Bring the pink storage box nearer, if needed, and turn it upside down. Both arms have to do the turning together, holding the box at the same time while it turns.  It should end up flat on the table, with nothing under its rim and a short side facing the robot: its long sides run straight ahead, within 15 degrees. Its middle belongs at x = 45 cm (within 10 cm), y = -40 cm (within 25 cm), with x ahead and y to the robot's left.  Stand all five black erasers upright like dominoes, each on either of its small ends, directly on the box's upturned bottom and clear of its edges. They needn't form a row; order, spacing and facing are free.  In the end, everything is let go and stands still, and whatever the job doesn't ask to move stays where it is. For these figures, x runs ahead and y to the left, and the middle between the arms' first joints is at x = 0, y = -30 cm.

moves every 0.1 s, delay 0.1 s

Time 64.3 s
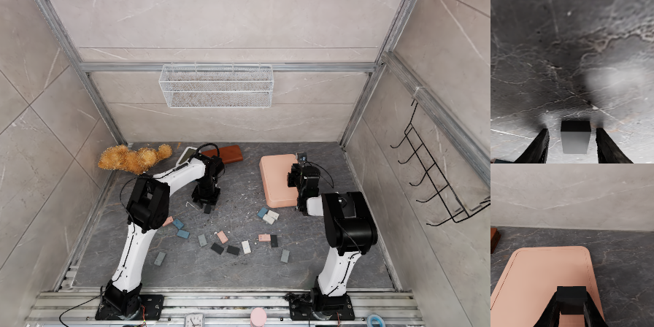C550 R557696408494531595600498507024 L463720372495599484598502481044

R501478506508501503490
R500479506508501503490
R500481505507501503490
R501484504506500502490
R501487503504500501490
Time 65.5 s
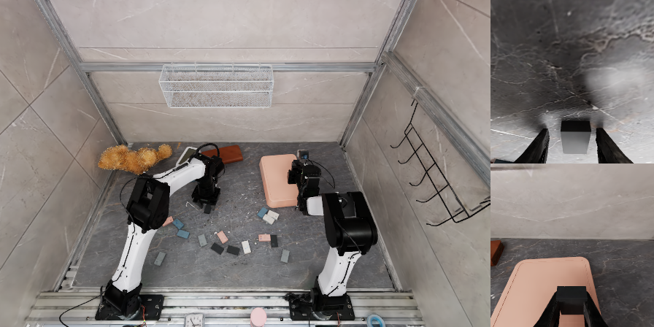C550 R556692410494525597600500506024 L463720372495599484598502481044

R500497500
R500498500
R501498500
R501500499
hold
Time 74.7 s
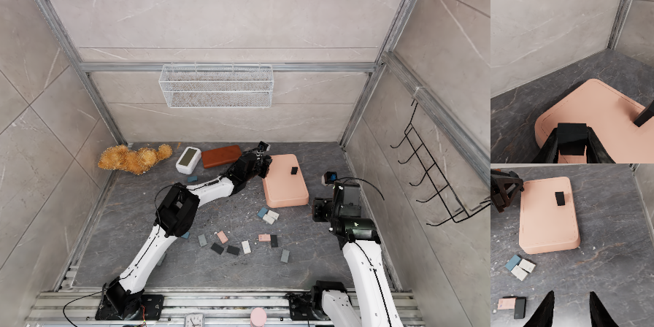C550 R566674350499571570600501500036 L528697422559531575579498439024

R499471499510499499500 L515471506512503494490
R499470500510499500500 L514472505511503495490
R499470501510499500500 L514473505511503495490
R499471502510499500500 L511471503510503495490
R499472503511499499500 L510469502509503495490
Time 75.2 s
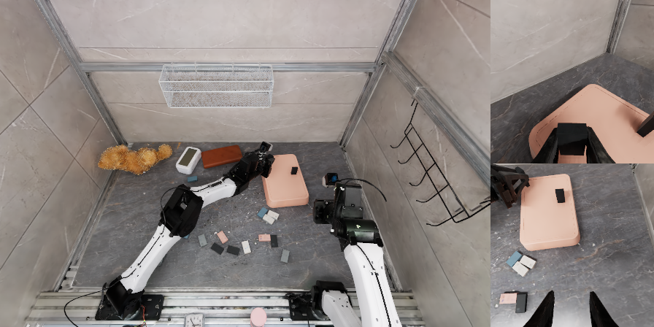C550 R567673348499572569600501500036 L531698424560527575578499438024

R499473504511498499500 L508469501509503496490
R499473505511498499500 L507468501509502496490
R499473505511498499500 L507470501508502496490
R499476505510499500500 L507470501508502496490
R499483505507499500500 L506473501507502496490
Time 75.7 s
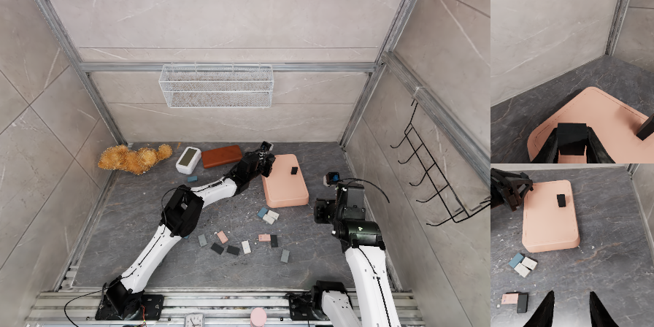C550 R566669348499569572600501501036 L532696424561524576578500437024

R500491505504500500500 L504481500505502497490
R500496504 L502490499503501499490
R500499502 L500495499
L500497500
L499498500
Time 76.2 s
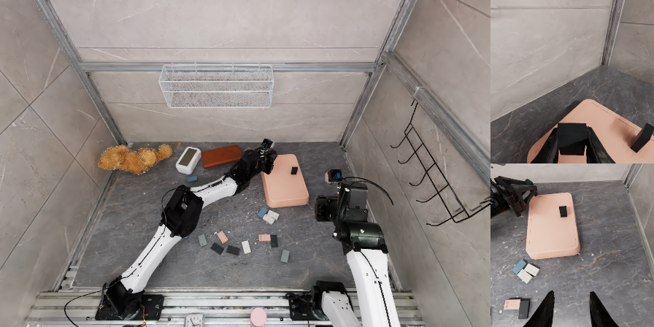C550 R566666349499565576600501501036 L534691424563518576577502436024

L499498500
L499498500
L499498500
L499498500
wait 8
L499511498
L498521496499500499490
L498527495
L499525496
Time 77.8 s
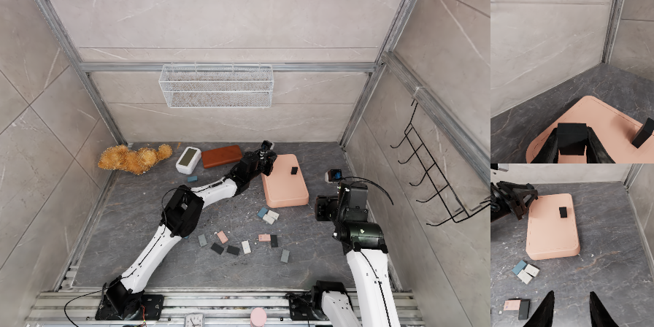C550 R566666349499565576600501501036 L533694424563519575577502436024

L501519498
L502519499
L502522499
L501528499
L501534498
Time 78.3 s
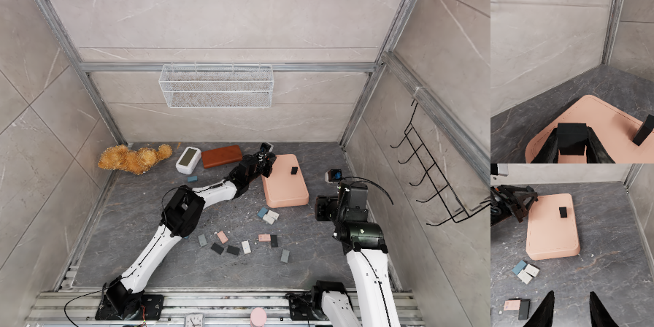C550 R566666349499565576600501501036 L533694423563515576577502436024

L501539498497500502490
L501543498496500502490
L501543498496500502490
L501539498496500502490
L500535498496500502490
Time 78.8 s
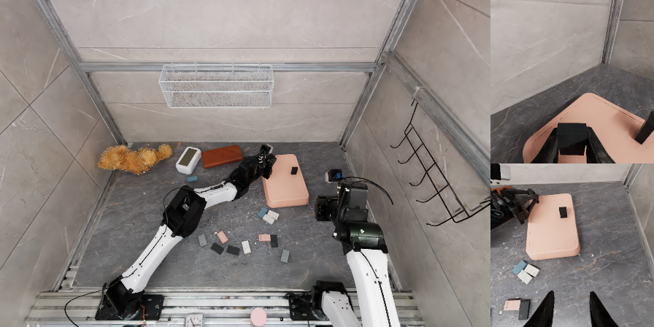C550 R566666349499565576600501501036 L533697424563515576577502436024

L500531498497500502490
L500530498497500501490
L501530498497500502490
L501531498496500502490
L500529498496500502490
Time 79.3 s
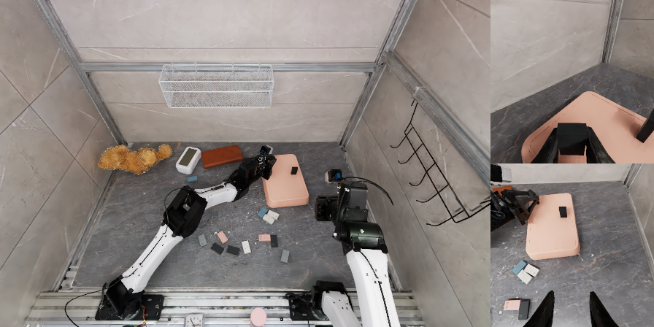C550 R566666349499565576600501501036 L533699423563515576577502436024

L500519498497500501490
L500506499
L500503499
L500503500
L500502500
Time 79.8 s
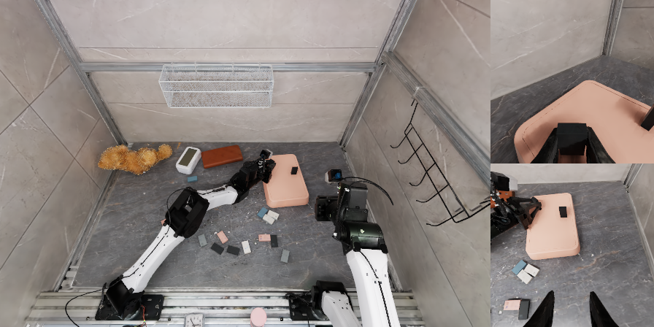C550 R566666349499565576600501501036 L533705423563517576577501436024

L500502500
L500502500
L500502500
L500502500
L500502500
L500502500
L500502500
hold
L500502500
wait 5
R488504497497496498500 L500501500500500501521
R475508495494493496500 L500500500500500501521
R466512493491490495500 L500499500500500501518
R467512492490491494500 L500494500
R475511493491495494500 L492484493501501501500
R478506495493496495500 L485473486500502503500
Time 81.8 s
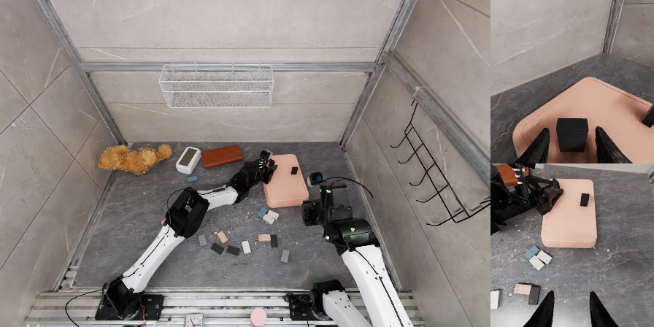C550 R555671346492572569599496515036 L533706423563519575577500436043

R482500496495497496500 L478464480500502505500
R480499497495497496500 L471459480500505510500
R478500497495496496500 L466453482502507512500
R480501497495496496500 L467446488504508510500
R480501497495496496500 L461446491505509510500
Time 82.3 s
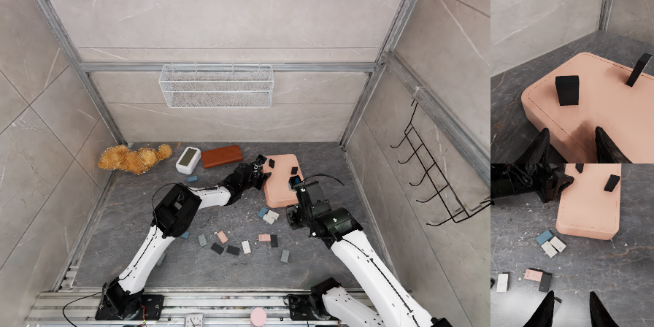C550 R544676344491580559596492526036 L524707413563535569573505432043

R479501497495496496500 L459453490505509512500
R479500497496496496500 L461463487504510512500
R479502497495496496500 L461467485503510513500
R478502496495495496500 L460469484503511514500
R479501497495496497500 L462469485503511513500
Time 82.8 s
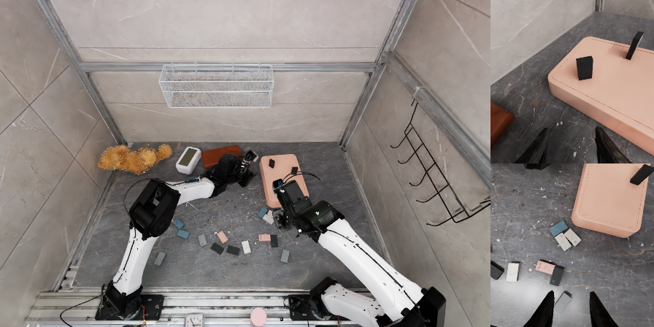C550 R535679341491585551593489535036 L509701409562548562564514425043

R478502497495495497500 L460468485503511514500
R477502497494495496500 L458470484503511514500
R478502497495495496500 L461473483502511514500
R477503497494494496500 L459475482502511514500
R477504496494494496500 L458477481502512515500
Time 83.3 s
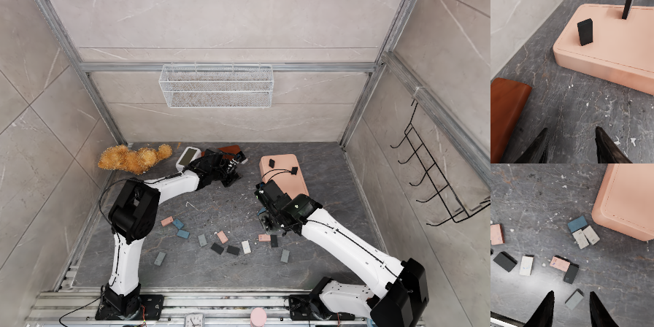C550 R525682340491590542589488545036 L494698404557563553552522417043

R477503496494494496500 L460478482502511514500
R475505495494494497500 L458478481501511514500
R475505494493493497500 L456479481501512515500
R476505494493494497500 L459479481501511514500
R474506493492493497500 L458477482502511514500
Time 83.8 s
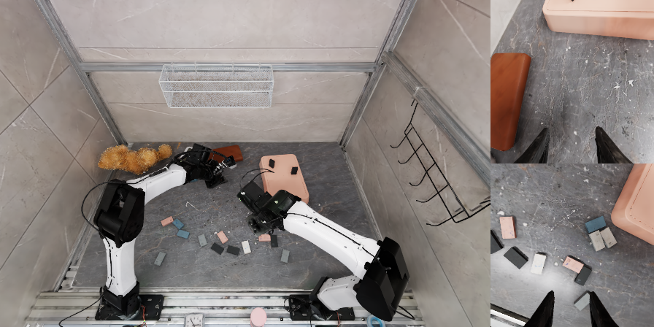C550 R516686338493593535584486553036 L478699398548577542537526411043

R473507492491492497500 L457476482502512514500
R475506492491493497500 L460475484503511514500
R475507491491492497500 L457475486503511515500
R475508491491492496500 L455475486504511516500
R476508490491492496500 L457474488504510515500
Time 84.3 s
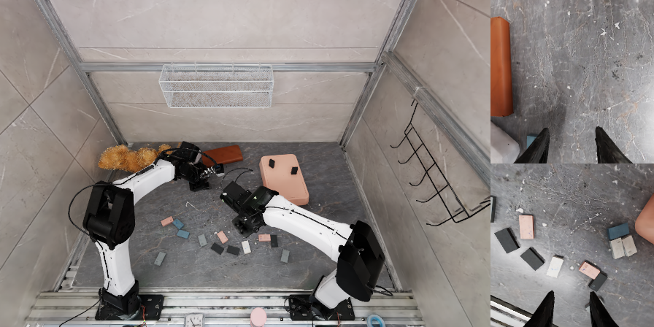C550 R506689337494596527578488561036 L463700391537588531521525405043

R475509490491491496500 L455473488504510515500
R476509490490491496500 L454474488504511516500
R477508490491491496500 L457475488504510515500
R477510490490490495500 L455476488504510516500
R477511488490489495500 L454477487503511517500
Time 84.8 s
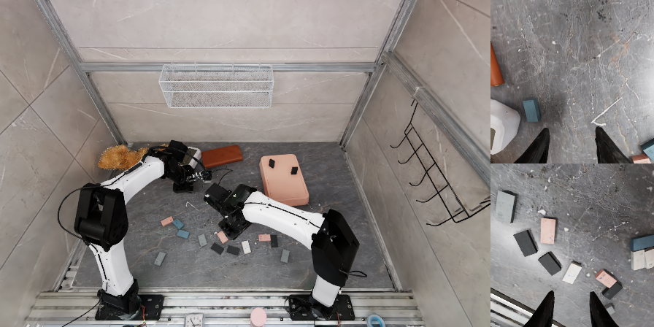C550 R496693336496598518573490568036 L448700386523594524505523403043

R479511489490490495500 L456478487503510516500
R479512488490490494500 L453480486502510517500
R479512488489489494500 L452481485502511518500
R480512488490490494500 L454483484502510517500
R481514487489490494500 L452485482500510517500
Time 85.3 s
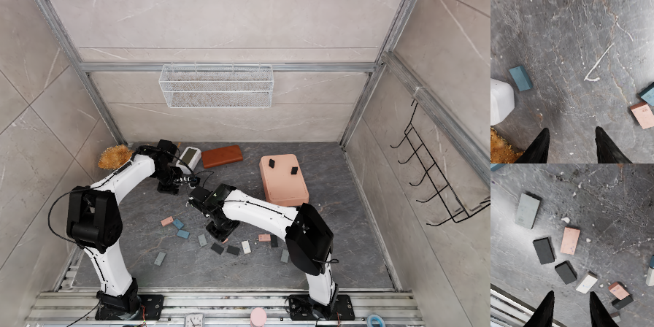C550 R486698334500600510565493576036 L433698382506598520489521403043

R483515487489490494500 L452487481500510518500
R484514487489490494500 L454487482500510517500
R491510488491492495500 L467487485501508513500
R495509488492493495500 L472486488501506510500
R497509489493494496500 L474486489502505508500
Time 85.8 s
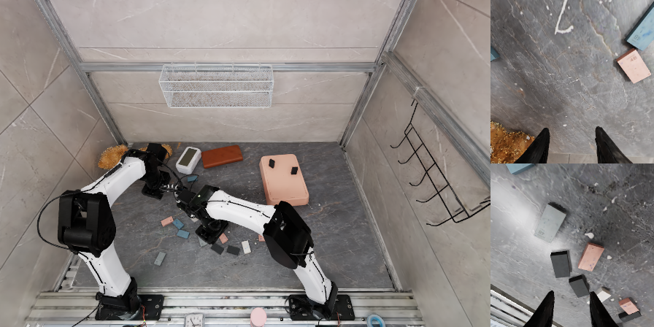C550 R479703333503600502558496581036 L419699377491598517476514404043

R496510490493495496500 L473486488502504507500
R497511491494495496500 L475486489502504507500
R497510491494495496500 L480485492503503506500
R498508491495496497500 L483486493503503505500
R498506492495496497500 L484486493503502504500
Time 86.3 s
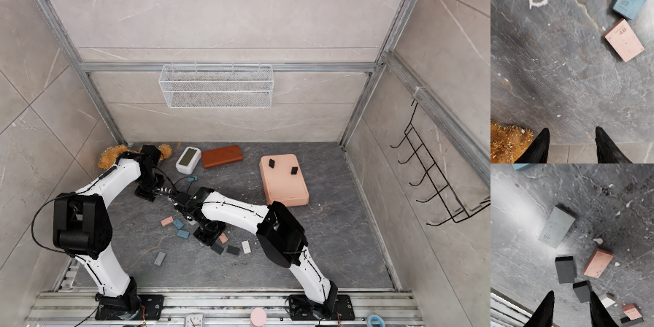C550 R477706332506600499556497583036 L412699375485598515471510405043

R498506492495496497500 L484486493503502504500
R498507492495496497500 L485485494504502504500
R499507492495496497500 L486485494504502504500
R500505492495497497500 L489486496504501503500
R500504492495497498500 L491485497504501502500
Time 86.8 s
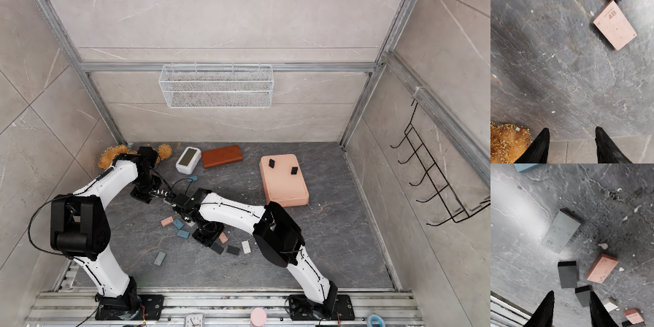C550 R476708332506600499555498584036 L409699373482597514469508405043

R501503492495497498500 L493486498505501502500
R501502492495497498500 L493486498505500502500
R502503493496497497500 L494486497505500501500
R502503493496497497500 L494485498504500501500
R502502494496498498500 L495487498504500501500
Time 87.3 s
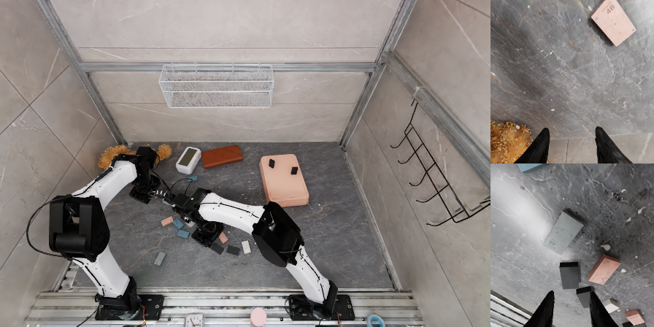C550 R475708331506600497554499584036 L408698373481597515468509406043

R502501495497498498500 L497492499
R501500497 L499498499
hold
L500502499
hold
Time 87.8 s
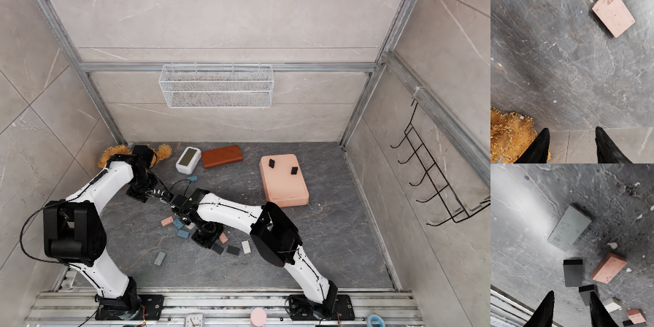C550 R476709330508599494552501585036 L407695373480596518468511406043

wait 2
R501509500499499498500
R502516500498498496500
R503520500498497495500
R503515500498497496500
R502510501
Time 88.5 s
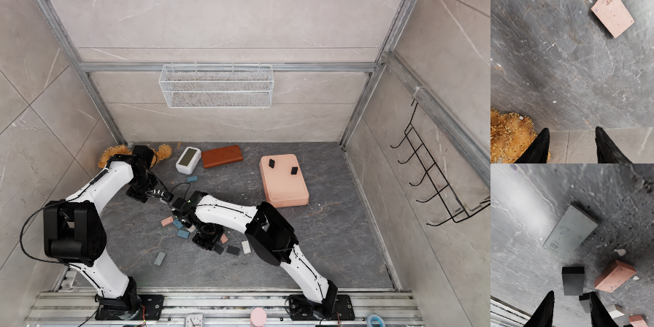C550 R477714329513599492550501586036 L407695373480596518468511406043

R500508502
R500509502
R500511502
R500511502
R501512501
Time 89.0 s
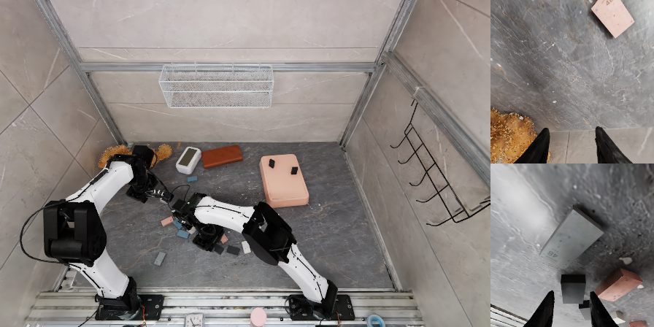C550 R476716330514599491549501587036 L407695373480596518468511406043

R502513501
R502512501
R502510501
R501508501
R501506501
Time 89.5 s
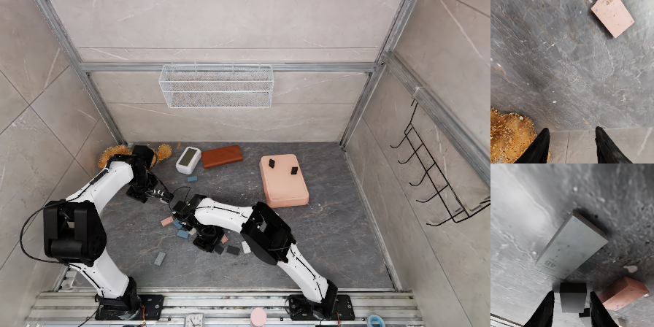C550 R476718330514599491549501587036 L407695373480596518468511406043

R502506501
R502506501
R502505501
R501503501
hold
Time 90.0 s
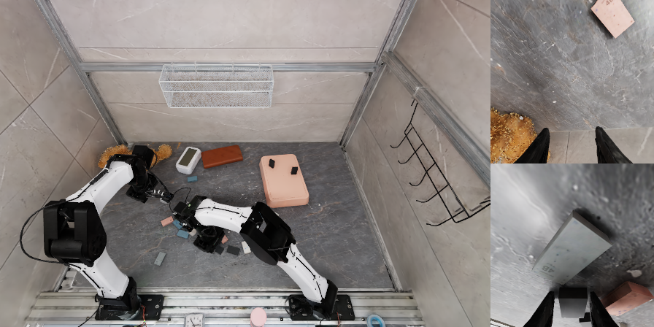C550 R477719329514599491549501587036 L407695373480596518468511406043

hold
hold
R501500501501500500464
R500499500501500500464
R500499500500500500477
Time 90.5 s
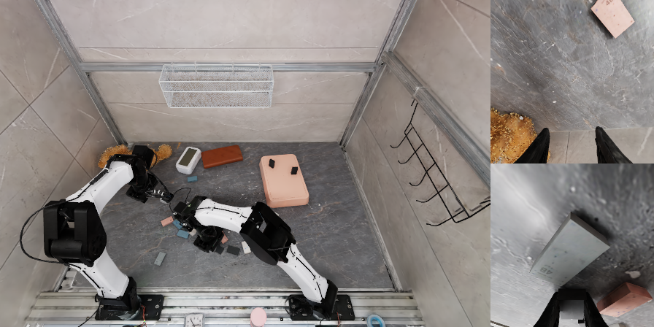C550 R477720330514599492549500587024 L407695373480596518468511406043

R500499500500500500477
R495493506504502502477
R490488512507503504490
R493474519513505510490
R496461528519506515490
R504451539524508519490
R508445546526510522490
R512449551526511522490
